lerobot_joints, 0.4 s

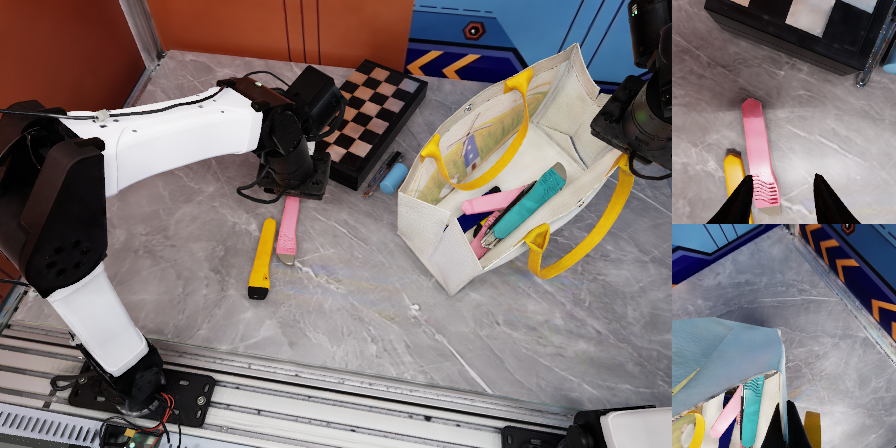R joints 13 82 91 -71 24 42, 331 -299 280, 53 -31 -79, -55 -83 -5, 4. L joints -31 98 74 -48 -7 -29, 330 130 100, 32 -5 -95, -3 -100 4, 45. Camera -120 3 687, 55 9 -83, 16 -99 0
{"right_j1.pos": 13.4, "right_j2.pos": 82.0, "right_j3.pos": 91.4, "right_j4.pos": -70.9, "right_j5.pos": 24.4, "right_j6.pos": 41.7, "right_grip.pos": 4, "left_j1.pos": -30.7, "left_j2.pos": 97.9, "left_j3.pos": 73.6, "left_j4.pos": -48.4, "left_j5.pos": -6.7, "left_j6.pos": -28.8, "left_grip.pos": 47}

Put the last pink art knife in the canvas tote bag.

{"right_j1.pos": 13.4, "right_j2.pos": 82.0, "right_j3.pos": 91.4, "right_j4.pos": -70.9, "right_j5.pos": 24.4, "right_j6.pos": 41.7, "right_grip.pos": 0, "left_j1.pos": -28.1, "left_j2.pos": 100.2, "left_j3.pos": 70.4, "left_j4.pos": -46.7, "left_j5.pos": -8.1, "left_j6.pos": -30.4, "left_grip.pos": 47}
